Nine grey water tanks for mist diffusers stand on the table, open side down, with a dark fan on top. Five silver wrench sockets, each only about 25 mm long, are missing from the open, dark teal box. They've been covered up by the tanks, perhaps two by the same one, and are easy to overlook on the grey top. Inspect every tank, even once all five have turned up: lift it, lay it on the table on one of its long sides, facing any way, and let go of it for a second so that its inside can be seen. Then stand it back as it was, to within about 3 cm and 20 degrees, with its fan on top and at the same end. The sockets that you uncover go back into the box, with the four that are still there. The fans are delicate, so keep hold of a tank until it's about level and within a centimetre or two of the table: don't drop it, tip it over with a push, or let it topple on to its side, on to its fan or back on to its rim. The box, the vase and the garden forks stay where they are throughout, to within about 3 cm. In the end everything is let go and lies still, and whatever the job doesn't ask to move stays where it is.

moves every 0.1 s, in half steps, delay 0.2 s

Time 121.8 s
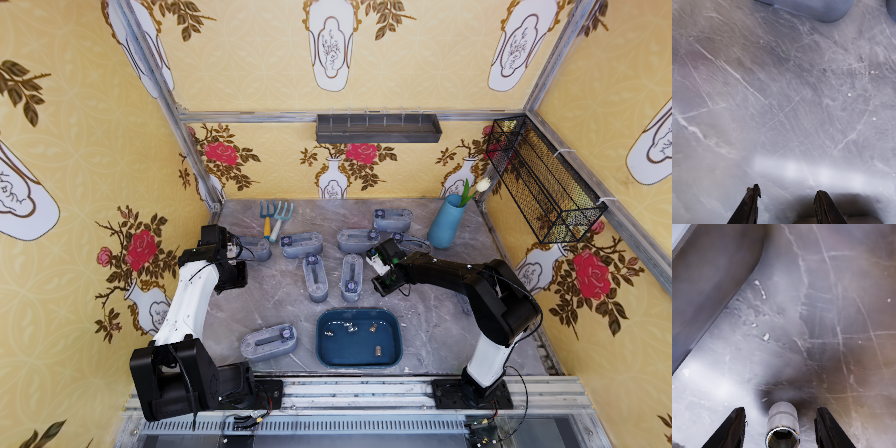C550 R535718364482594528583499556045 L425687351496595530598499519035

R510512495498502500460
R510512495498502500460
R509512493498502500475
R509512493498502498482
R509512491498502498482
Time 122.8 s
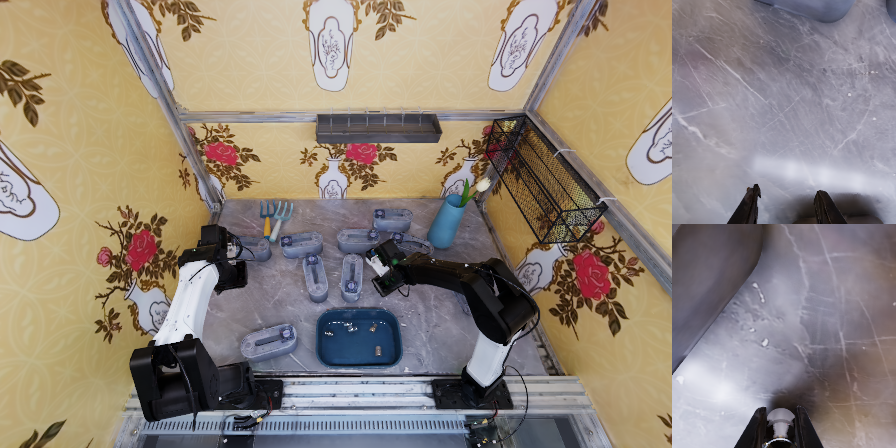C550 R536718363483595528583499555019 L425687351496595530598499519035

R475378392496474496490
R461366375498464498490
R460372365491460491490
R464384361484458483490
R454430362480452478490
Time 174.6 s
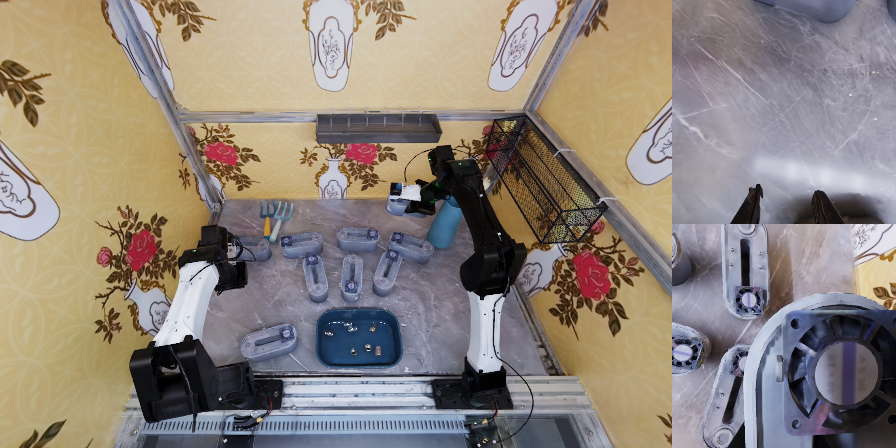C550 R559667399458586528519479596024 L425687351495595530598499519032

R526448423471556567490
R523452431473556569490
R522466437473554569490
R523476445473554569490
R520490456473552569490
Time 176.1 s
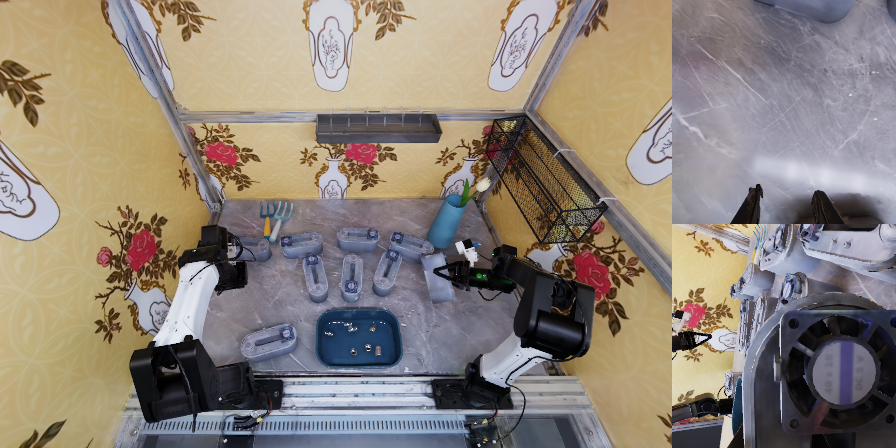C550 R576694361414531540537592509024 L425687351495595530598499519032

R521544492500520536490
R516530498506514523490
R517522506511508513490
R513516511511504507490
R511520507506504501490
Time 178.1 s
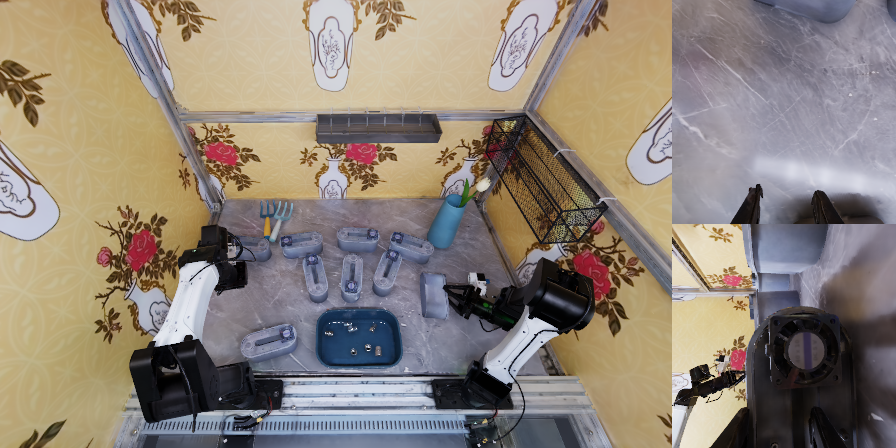C550 R588708355421513560513599494038 L425687351495595530598499519032

R512488503504504498500
R506488503
R506488503
R506488503
R506488503
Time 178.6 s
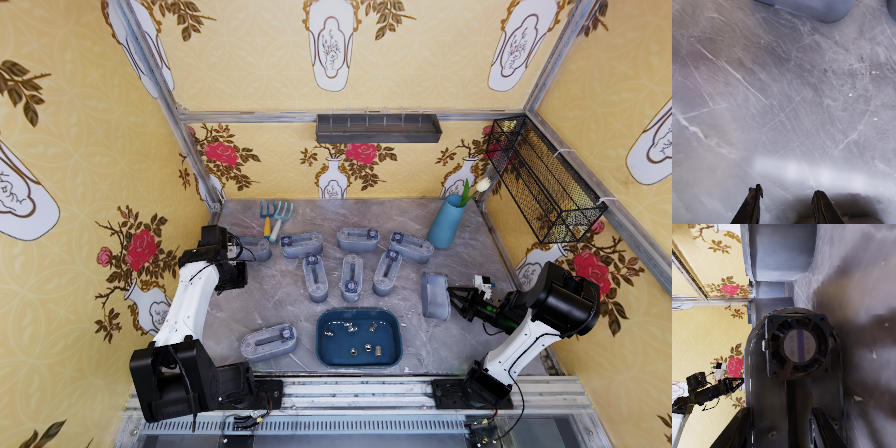C550 R590708355423514562513599494038 L425687351495595530598499519032

R506488503
R504488504
R502490504
R500492502
R500494502
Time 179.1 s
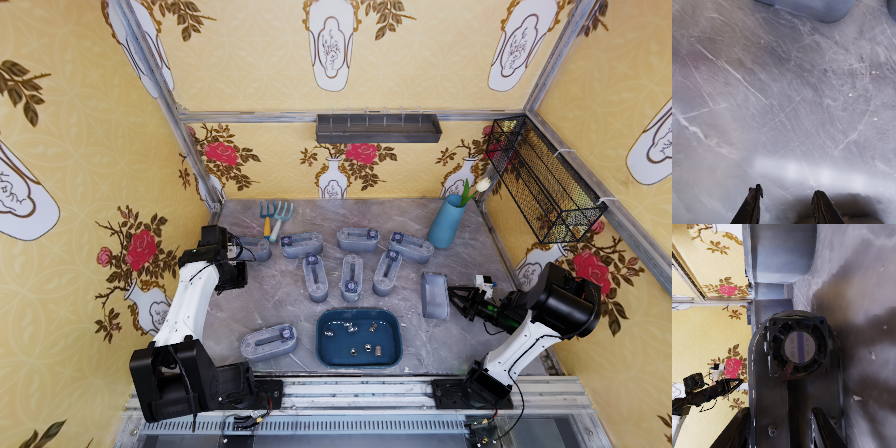C550 R590707355423516562516599494038 L425687351495595530598499519032

R500494502
R500494502
R500496502
R500496502
R500496500
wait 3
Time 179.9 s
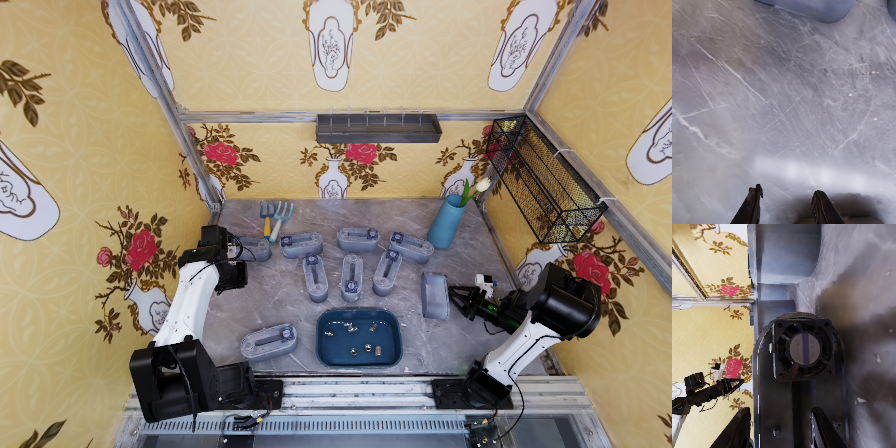C550 R590707355423514562515599496038 L425687351495595530598499519032

hold
hold
R484502498500494500500
R470502497500488500500
R455500496500482500500
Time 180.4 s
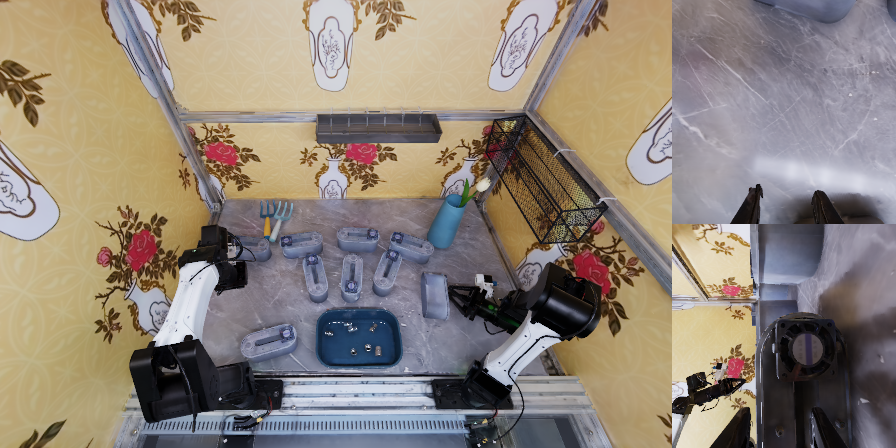C550 R590707355423514562514599496038 L425687351495595530598499519032

R445500495500478500500
R447500497500480502500
R456502498498482502500
R466502503498486500500
R475502507498488500500
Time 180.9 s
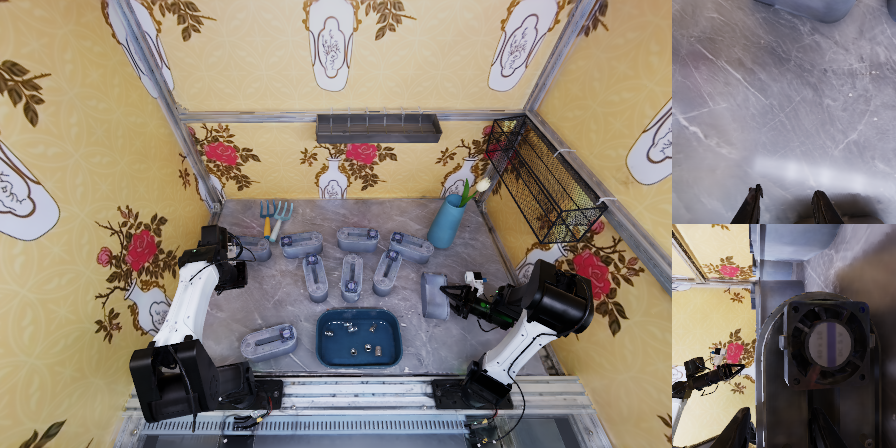C550 R582706355416514553515599498038 L425687351495595530598499519032

R485502508498492500500
R492504505
R494506501496498500461
R492508497496498502461
R492508497496498500477
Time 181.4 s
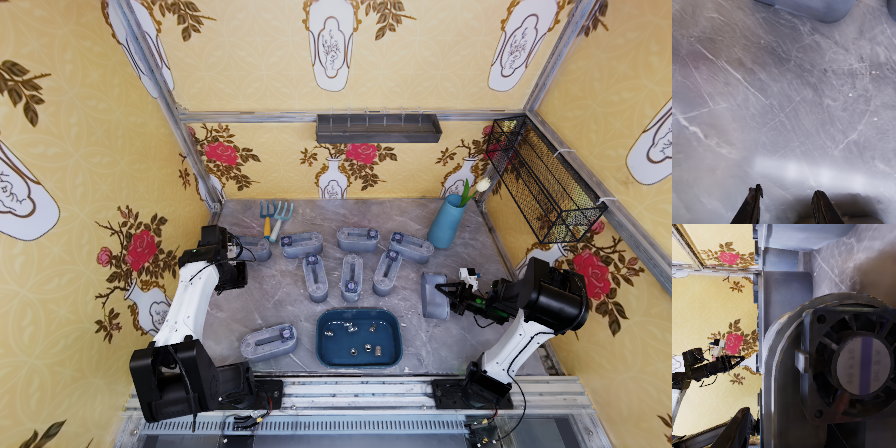C550 R580706356414513550515599500023 L425687351495595530598499519032

R491508495496498500477
R491508495496498500477
R491488491492496499490
R489468487486494497490
R486432499499484474490
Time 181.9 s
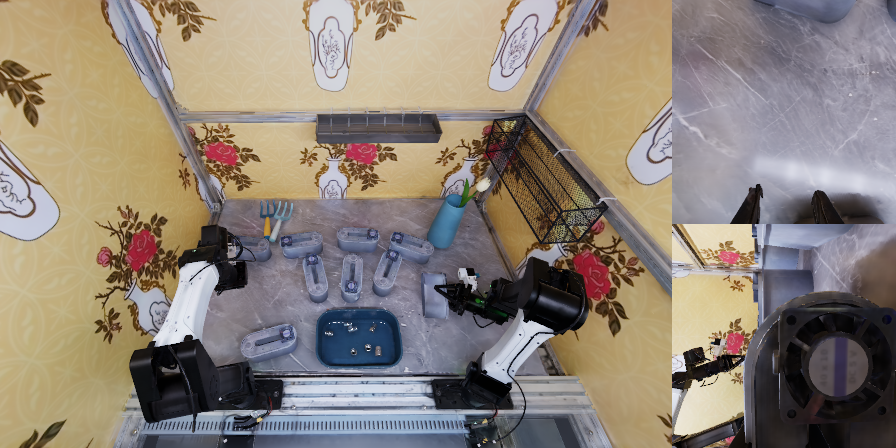C550 R579706356414513549514599498024 L425687351495595530598499519032

R485400516517474450490
R489386529533464432490
R491394527537462428490
R492416521535462428490
R491430515533460430490
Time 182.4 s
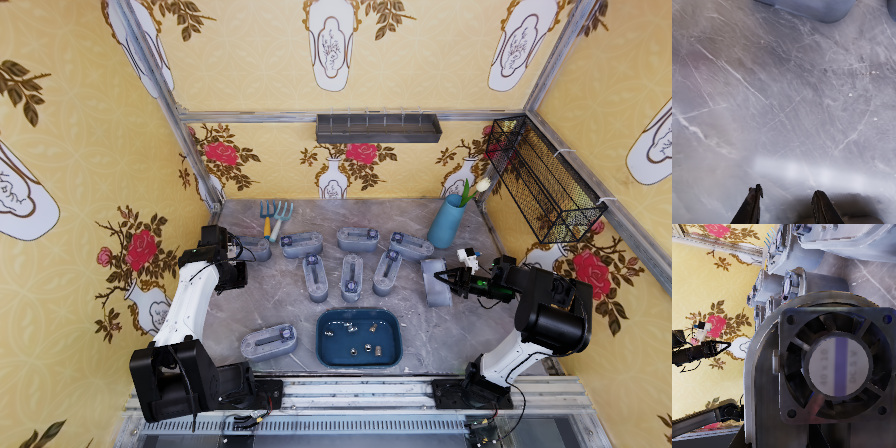C550 R575685363414534537543588520024 L425687351495595530598499519032

R492436521535456430490
R495436531539454430490
R494448541541450432490
R495466549540450434490
R496486557538448434490
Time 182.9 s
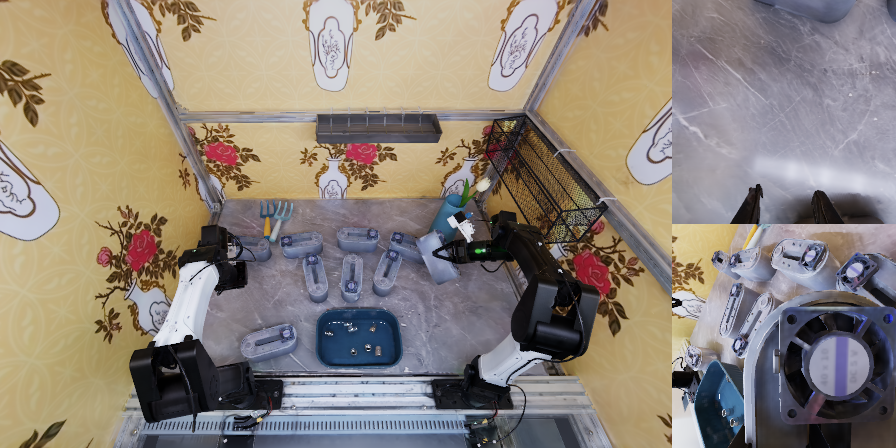C550 R571670372424559527562554557024 L425687351495595530598499519032

R496494563540448434490
R495500569540446434490
R493502573542446433490
R494506577540446434490
R494508581538446434490
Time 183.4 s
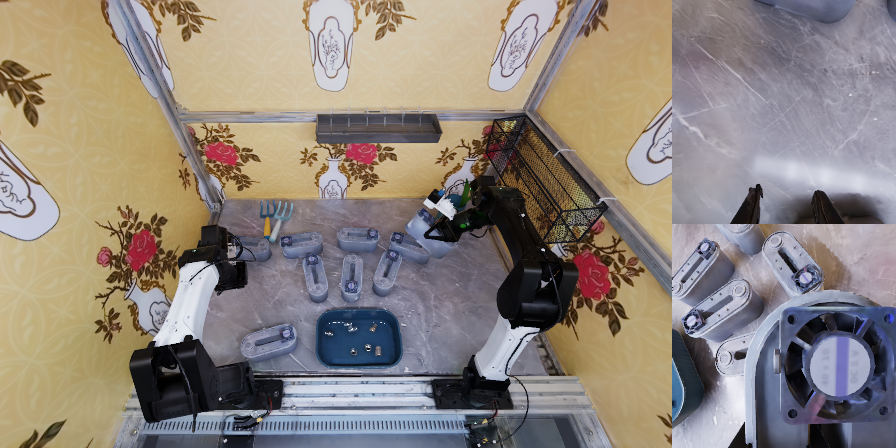C550 R566668384439576521552518584024 L425687351495595530598499519032

R489500606544448437490
R483496626552450438490
R472492646564464453490
R465490654571476469490
R471538632551486483490
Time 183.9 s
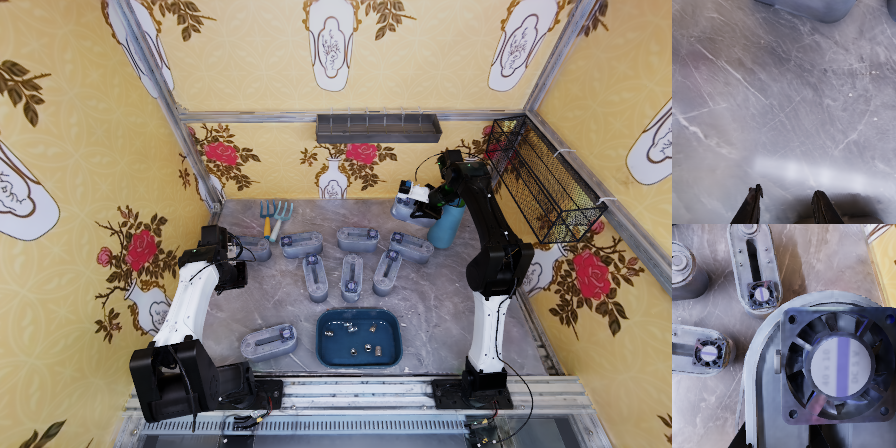C550 R558669407458586530520476595024 L425687351495595530598499519032

R476576623533494491490
R491622585507498491490
R501652550487500489490
R507632527483502490490
R508604519487502491490
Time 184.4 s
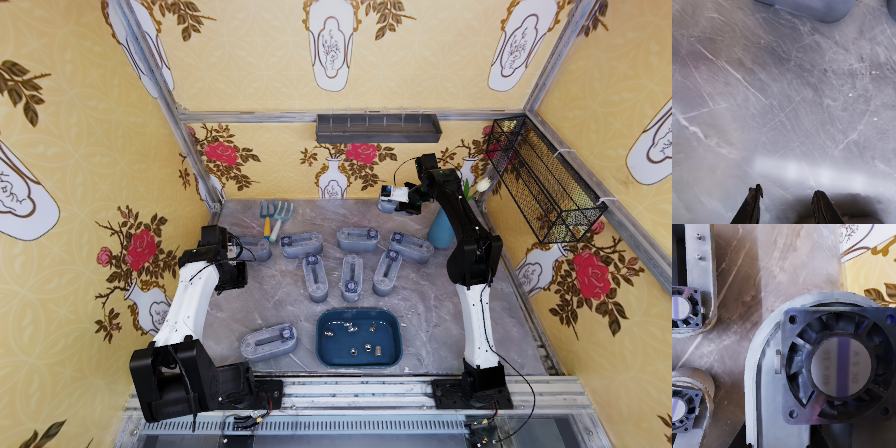C550 R552691423461585534511468594024 L425687351495595530598499519032

R506560518497502494490
R506532516502500496490
R506514516504500496490
R506516516
R505512514
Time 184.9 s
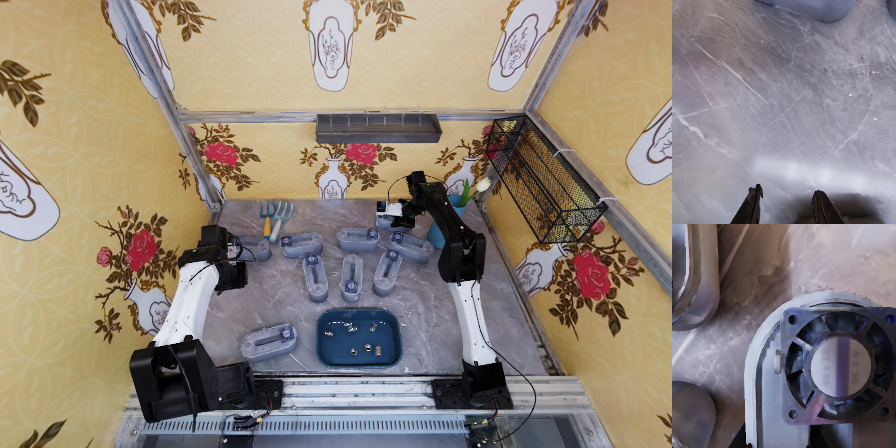C550 R552707423462589525511477597024 L425687351495595530598499519032

R507506509
R507500509506500495490
R507500509506500495490
R507498509504500496490
R505494512506502495490
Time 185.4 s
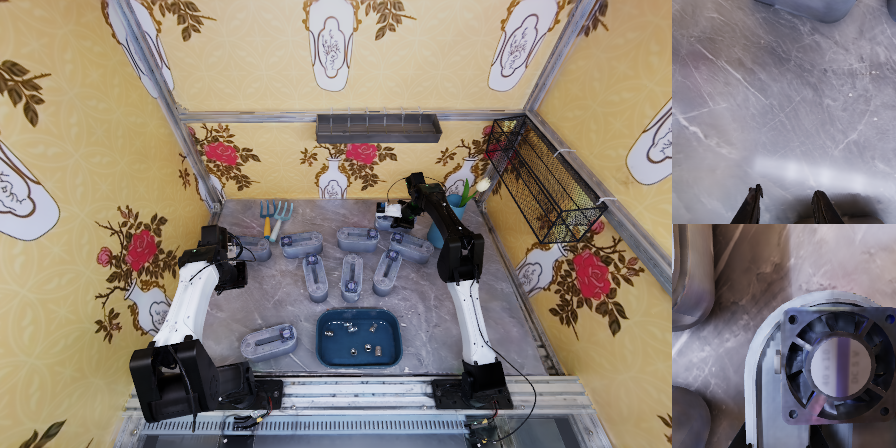C550 R552709423462589524511478597024 L425687351495595530598499519032

R505492512506502495490
R505498506
R502498504
R500498504
hold
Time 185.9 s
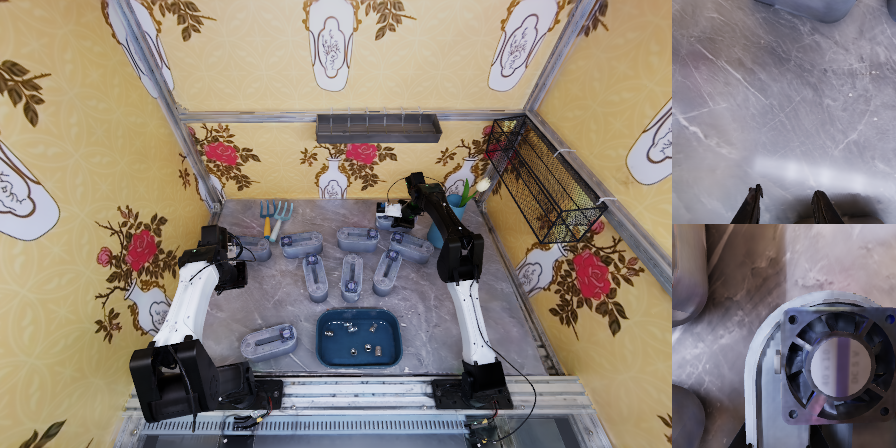C550 R553709424464590526511476596024 L425687351495595530598499519032

hold
hold
hold
hold
hold
hold
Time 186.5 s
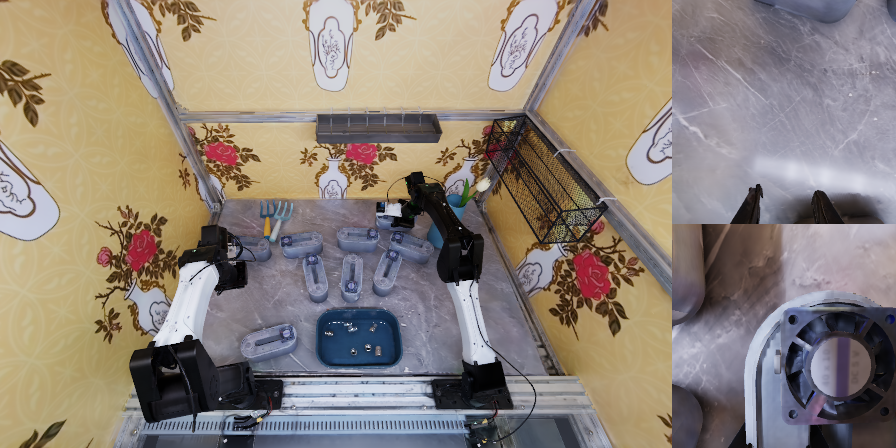C550 R553708425465590527511475596024 L425687351495595530598499519032

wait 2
R500516498496500500490
R502528496494500501490
R502530496494500501490
R500528498
R501520506500500500490
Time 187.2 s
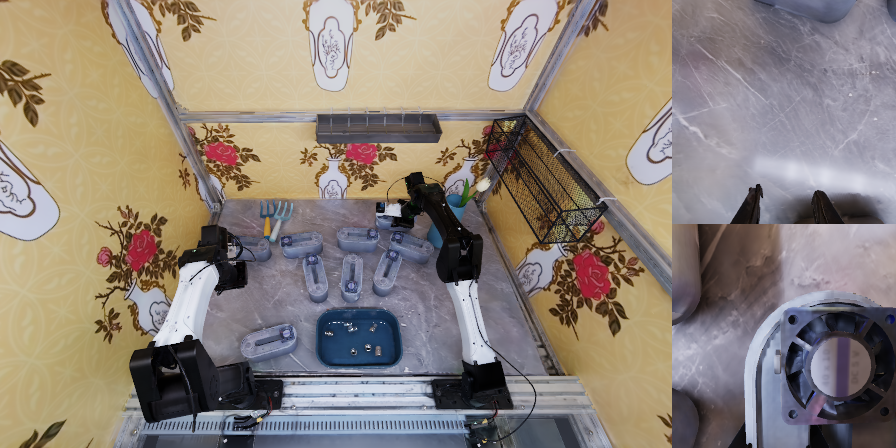C550 R553711425465590526511476597024 L425687351495595530598499519032

R501516514504500500490
R501514514504500500514
R503516514
R505516508502500500506
R506514501500500498494
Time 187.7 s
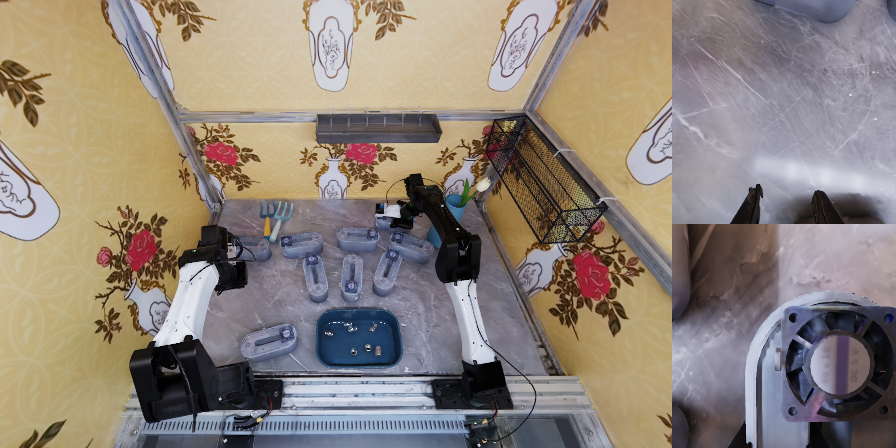C550 R553712427465589528511474596036 L425687351495595530598499519032

R506512495498500498495
R506510495
R508510495
R506510495
R506510495498500498509
R506510495498500498509
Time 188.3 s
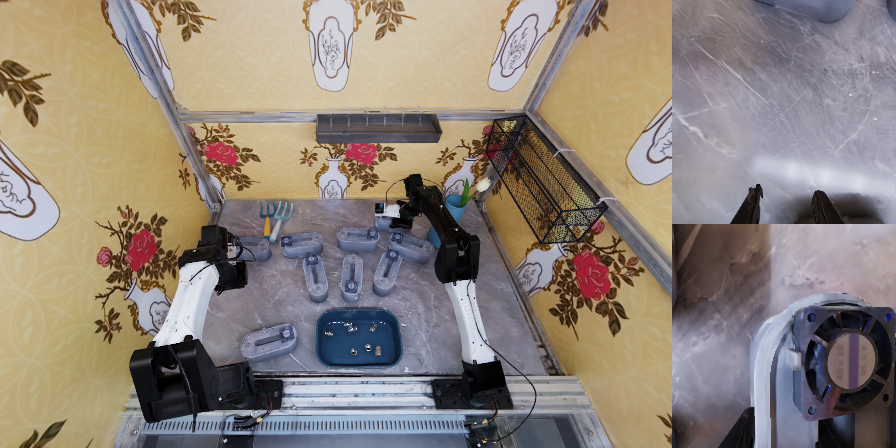C550 R553713428464589529511473596032 L425687351495595530598499519032

R505508493498500498506
R506496497
R506496495
R506496495
R510472495500502500500
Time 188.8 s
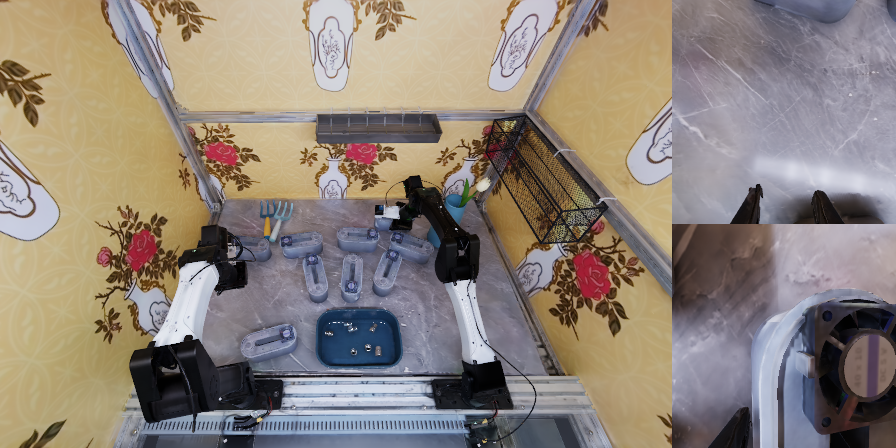C550 R553715428465589529510473596040 L425687351495595530598499519032

R515450492504502500500
R522424480502506500500
R527400469498510500500
R537370432483528496500
R544356397469544491500
R541350373464554486500
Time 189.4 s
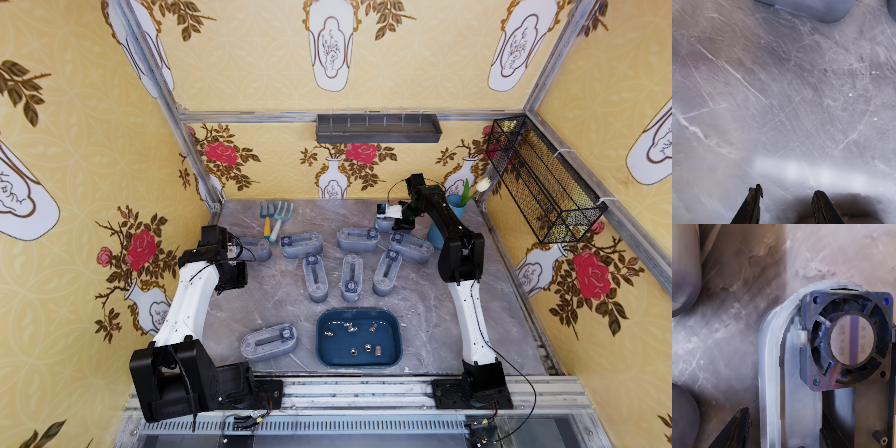C550 R556707423467591526513477596040 L425687351495595530598499519032

R539354365466558483500
R528426383466548485500
R516500398465534487500
R506556421471518493500
R503572447485510495500
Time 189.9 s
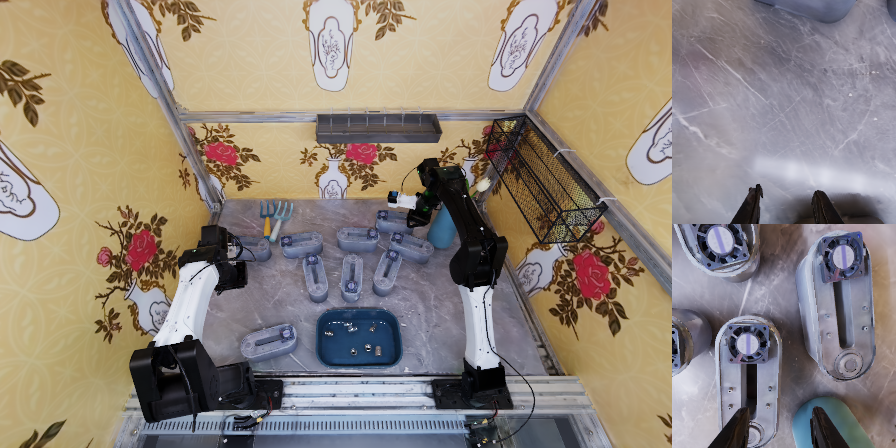C550 R563686402482597515538492592040 L425687351495595530598499519032

R497546472498504498500
R491508495508502501500
R487478515514502503500
R487474513512502503500
R489476507508502503500
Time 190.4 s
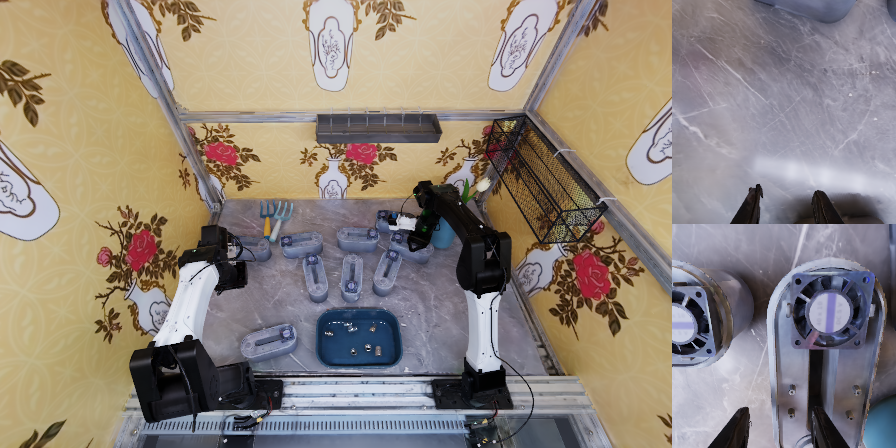C550 R565700393486599502542504591040 L425687351495595530598499519032

R490476505506500503500
R490476503506500503500
R490476503506500503500
R490478503506500503500
R492484503
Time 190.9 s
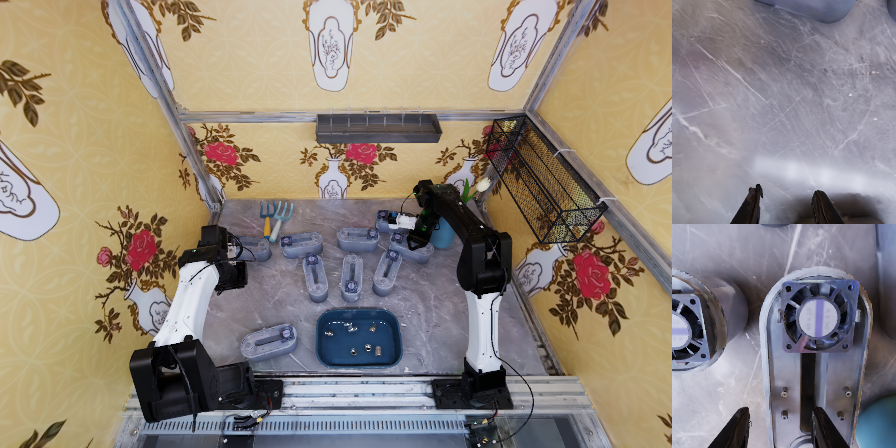C550 R564699393486599504542502591040 L425687351495595530598499519032

R494492503
hold
hold
hold
hold
hold
